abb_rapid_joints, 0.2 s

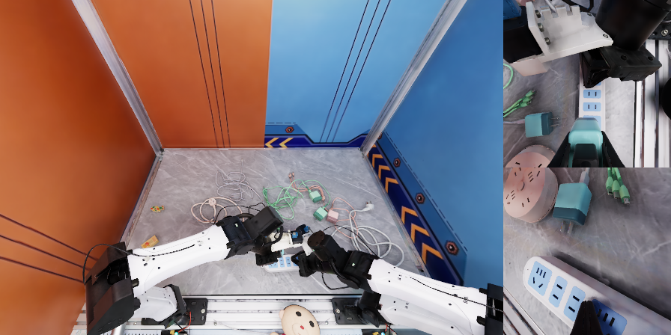R joints 50 59 20 -15 -7 32, 149 -94 44, 29 53 -80, 42 -82 -39, 0. L joints -59 84 60 -36 13 23, 149 -25 132, 6 -54 -84, -100 -8 -2, 25. Camera -57 57 793, 65 0 -76, 0 -100 0
T_ROB_R: MoveAbsJ [50.2,59.4,20.1,-14.5,-7.2,31.8], vmax, fine, tool0;
T_ROB_R: g_MoveTo 0.0;
T_ROB_L: MoveAbsJ [-59.3,84.0,60.4,-36.3,13.4,22.8], vmax, fine, tool0;
T_ROB_L: g_MoveTo 25.2;

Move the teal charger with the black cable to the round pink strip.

T_ROB_R: MoveAbsJ [50.3,60.2,18.9,-18.6,-7.9,31.3], vmax, fine, tool0;
T_ROB_L: MoveAbsJ [-59.2,84.9,59.9,-37.1,13.3,23.0], vmax, fine, tool0;
T_ROB_L: g_MoveTo 0.0;
